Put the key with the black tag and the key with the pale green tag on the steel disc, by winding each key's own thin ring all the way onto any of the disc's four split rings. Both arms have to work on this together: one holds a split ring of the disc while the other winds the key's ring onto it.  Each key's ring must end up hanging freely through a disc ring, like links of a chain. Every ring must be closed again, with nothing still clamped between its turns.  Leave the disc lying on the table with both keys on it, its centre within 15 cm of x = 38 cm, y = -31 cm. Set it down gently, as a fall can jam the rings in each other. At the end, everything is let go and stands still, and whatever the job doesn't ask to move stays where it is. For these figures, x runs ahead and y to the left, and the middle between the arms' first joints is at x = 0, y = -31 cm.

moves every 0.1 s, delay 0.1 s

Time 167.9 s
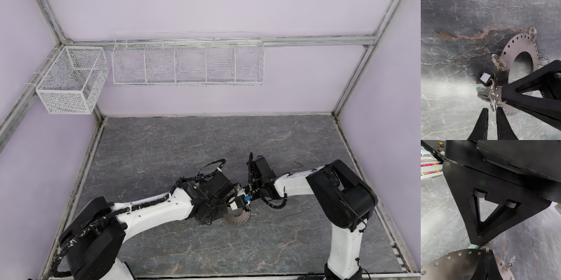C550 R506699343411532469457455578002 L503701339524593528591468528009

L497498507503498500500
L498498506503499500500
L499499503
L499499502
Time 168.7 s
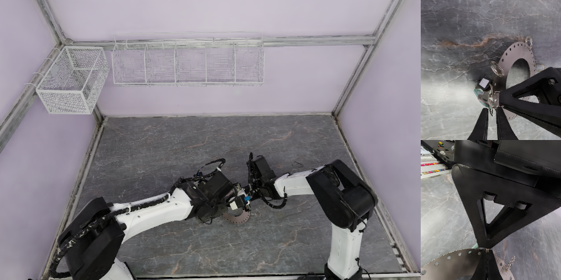C550 R506699343411532469457455578002 L502701340523592532590467528009

L500501498
hold
L499501499499500500491
L498501499499500500491
L498502498
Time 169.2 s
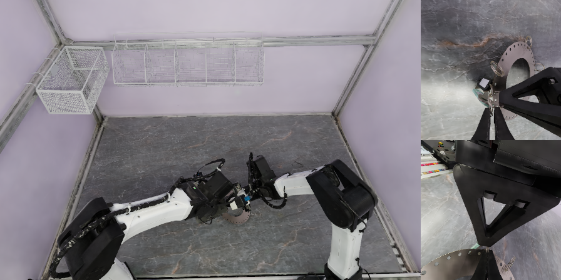C550 R506699343411532469457455578002 L502701340523592532590467528004

L498502498
L497502498
L497502498
L497502498
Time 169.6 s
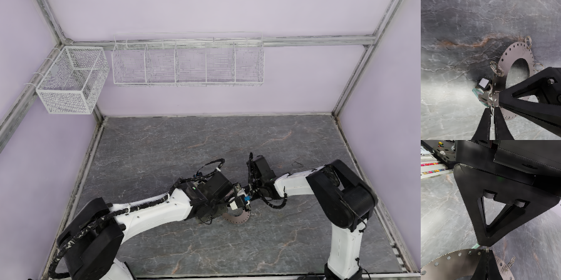C550 R506699343411532469457455578002 L502701340524592532590467528004

L498502498
L498502498
L498502499
L498502499
L498502498
L498501499
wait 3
L498501499
L498501499
L497501499
L496502499
L496502499
L496502498
L497502499
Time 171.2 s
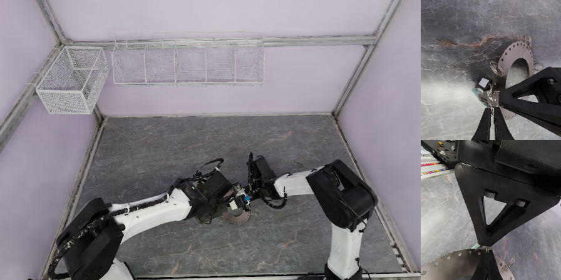C550 R506699343411532469457455578002 L502701340525591532590466528003

L497502499
L497502499
L497502499
L497502499
L497502499
L497502499
L497502499
L497502499
L497502499
L497501499
L497501499
L497502499
L497501499
L497501499
L498501499
L498501499
L498501499
L498501499
L498501499
L498501499
L498501499
L498501499
L500501500500500501514
L501500500500500501505
L503498501
